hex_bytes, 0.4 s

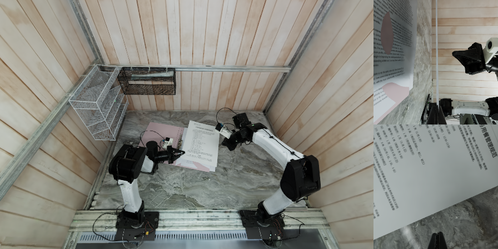R 213 734 477, -41 87 26, 58 4 81, 0. L -19 779 444, 97 10 24, 10 -100 1, 0. Camera 876, 0 76 65, 100 -1 0

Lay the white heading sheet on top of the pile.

80E7F58107F580E809FFF80B7F57ED800800800FFF
